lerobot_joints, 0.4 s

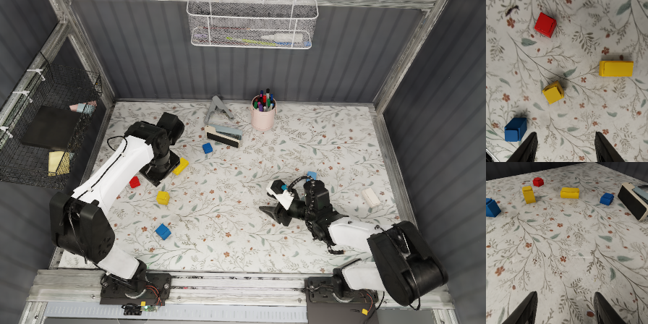R joints 24 75 17 29 -33 -18, 245 -83 83, 41 81 -43, 89 -46 -2, 54. L joints -20 90 80 -74 -15 -74, 295 247 160, 17 20 -96, 81 -58 2, 53. Camera -155 -9 940, 54 1 -84, 2 -100 1
{"right_j1.pos": 24.3, "right_j2.pos": 75.5, "right_j3.pos": 16.6, "right_j4.pos": 28.8, "right_j5.pos": -33.5, "right_j6.pos": -17.9, "right_grip.pos": 59, "left_j1.pos": -19.9, "left_j2.pos": 90.1, "left_j3.pos": 80.4, "left_j4.pos": -74.1, "left_j5.pos": -14.7, "left_j6.pos": -73.5, "left_grip.pos": 58}

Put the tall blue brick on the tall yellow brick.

{"right_j1.pos": 25.2, "right_j2.pos": 76.3, "right_j3.pos": 18.3, "right_j4.pos": 27.5, "right_j5.pos": -35.0, "right_j6.pos": -18.8, "right_grip.pos": 58, "left_j1.pos": -19.9, "left_j2.pos": 90.4, "left_j3.pos": 81.1, "left_j4.pos": -76.6, "left_j5.pos": -14.5, "left_j6.pos": -73.6, "left_grip.pos": 57}
